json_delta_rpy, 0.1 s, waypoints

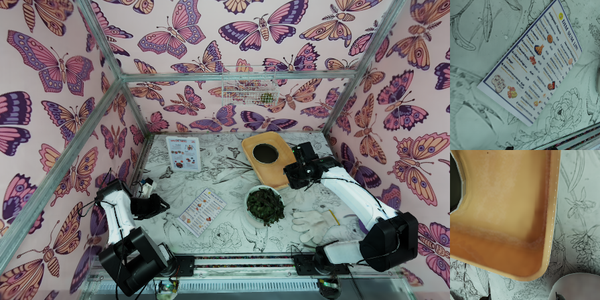R 308 -206 160, 38 15 -92, -86 -33 -40, 41. L 184 319 149, 26 -54 -80, 14 -80 59, 25. Camera -118 68 880, 64 1 -77, -1 -100 -1

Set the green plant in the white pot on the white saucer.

{"right": {"position": {"x": -46.6, "y": -8.4, "z": 25.9}, "rotation": {"roll": 0.2, "pitch": -0.5, "yaw": 0.1}}, "left": {"position": {"x": -0.5, "y": -0.1, "z": -0.4}, "rotation": {"roll": -0.3, "pitch": -0.1, "yaw": 0.6}}}
